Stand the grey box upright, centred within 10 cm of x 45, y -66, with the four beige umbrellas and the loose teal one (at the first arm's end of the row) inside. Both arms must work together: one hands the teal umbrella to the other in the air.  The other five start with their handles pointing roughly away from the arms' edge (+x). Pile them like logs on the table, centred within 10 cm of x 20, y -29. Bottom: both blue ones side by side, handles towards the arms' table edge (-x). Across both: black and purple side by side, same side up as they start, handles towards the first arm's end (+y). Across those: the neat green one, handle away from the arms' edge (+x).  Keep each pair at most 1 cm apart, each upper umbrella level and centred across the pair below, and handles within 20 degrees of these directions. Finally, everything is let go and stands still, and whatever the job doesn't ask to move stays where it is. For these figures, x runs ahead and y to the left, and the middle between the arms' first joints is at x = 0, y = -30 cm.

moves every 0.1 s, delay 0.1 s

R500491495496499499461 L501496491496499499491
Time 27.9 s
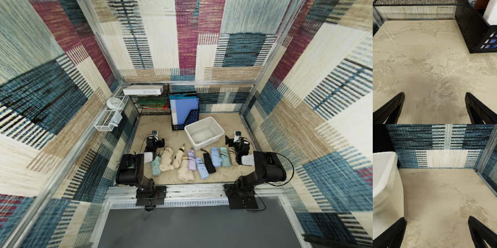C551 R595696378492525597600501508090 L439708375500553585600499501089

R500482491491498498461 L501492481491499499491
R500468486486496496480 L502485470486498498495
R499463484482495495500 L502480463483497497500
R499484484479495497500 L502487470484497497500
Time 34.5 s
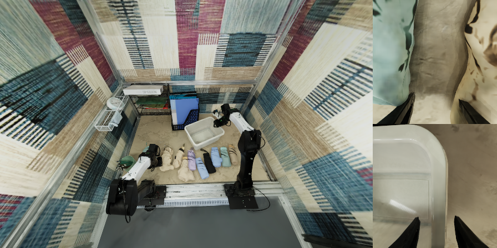C551 R567695402476593528589510545051 L442720321498599516597499523058

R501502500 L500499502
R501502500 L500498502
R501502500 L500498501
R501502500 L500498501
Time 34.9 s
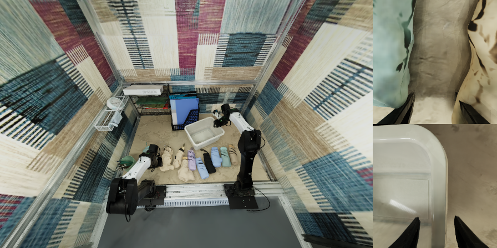C551 R567695402476593528589510545051 L442721321498599516597499524058

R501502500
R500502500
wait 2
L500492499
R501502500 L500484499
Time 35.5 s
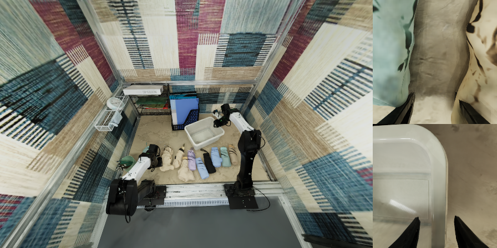C551 R567695402476593528589510545051 L442721321498599517597498524058

L500470500
L499458504
L493452508500501500500
L486454507498502500500
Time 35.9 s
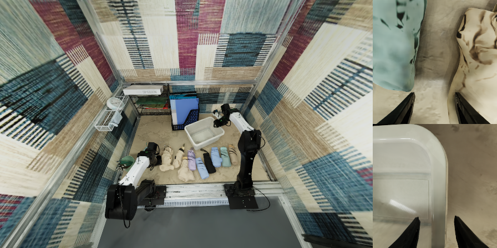C551 R567695402476593528589510545051 L442712323498598519597498524058

L477464510496504500500
L474474512495506500500
L477483512495508500500
L481488512496509499500
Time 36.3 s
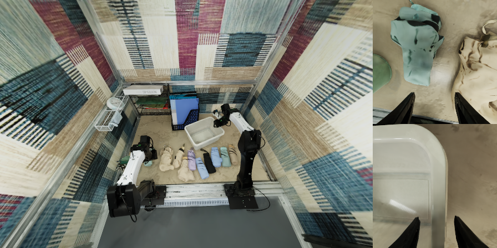C551 R568695402476593528589510545051 L434700328496598518597499526058

L485489513498509499500
L487491513499508499500
L490492512500507499500
L492493510500506498500
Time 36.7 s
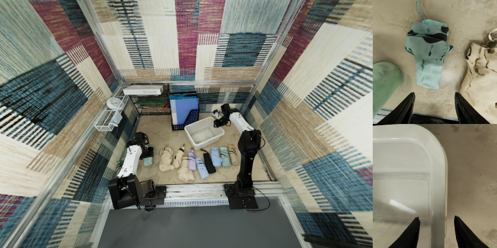C551 R568695402476593528589510545051 L428698331496599516598500521058

L494494509500505498500
L494494508500504498500
L494494508500504499500
L494494509501503499500
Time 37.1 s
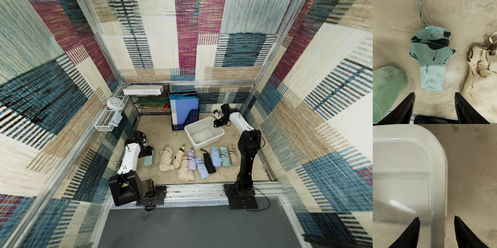C551 R568695402476593528589510545051 L426697333497599515598500519058

L494494509501503499500
L496495507501503498500
L498495506
L499496505
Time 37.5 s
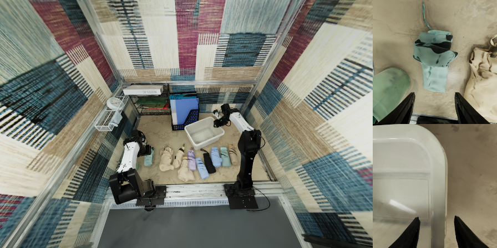C551 R568695402476593528589510545051 L424697334497599516598500518058

L500496505
L500496505
L500496505
L500497504
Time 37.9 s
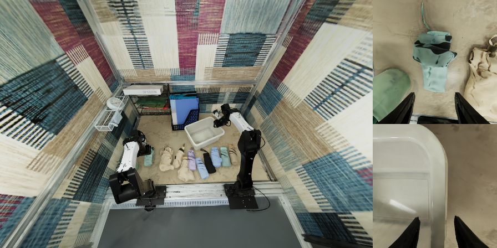C551 R568695402476593527589510545051 L424696334498599516599499517058

hold
hold
hold
hold
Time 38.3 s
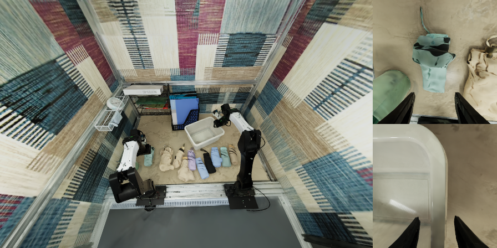C551 R568695402476593527589510545051 L424696335499599516599498516058

hold
L501506502500502501510
L502512505500505501510
L503521506500506501506
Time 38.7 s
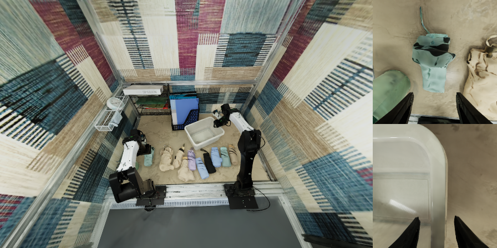C551 R568695402476593527589510545051 L424696335499599516599498515064

L504529506500507500500
L504536502499505500500
L504536503500504500500
L503535503501503501500
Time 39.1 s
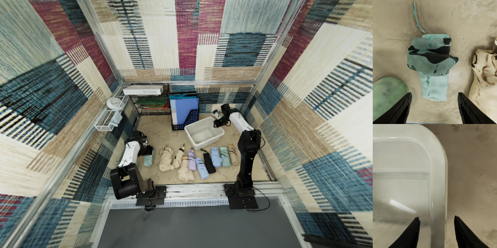C551 R568695402476593527589510545051 L424703336500599515599498511067

L502531504502502501500
L502527504503502501500
L502523503
L502520502
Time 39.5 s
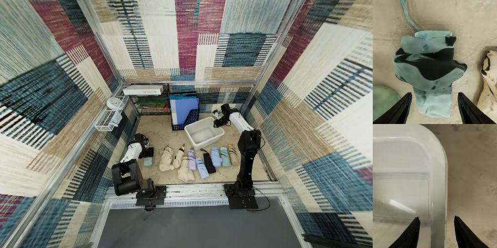C551 R568695402476593527589510545051 L424712336500599515599498510067

L502517501
L503516500
L503515499
L504516498
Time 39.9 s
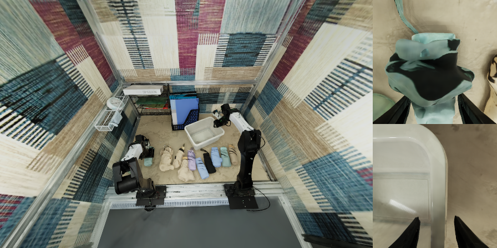C551 R568695402476593527589510545051 L424716337500599517600499510067

L504516498
L504514497
L504510497
L504508497
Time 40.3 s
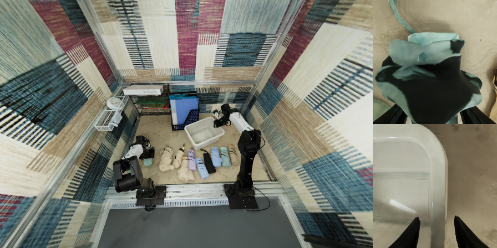C551 R568695402476593527589510545051 L424718338499599517600499510067

L504507496
L504507496
L505507495
L504506495
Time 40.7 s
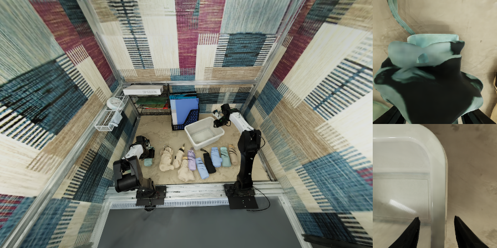C551 R568695402476593527589510545051 L424719338499598517600499509067

L502504497
hold
hold
hold
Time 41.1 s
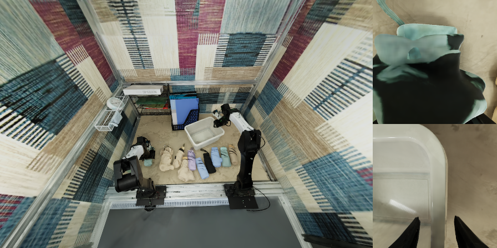C551 R568695402476593527589510545051 L425720337500599517600499509067

hold
hold
R500500500500500500460 L500500499499500500465
R500500500500500500460 L500500500499500500465
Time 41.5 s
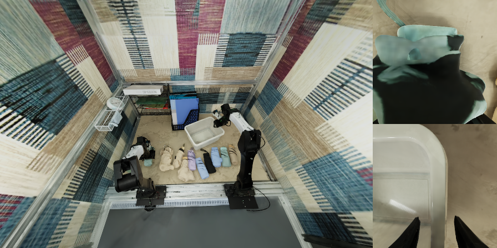C551 R568695402476593527589510545041 L425720337500599517600499509060

R500500500500500500470 L500500500499500500481
R500500500500500500486 L500500500499500500486
R500500500500500500487 L500499500499500500486
R500500500500500500487 L500499500499500500486
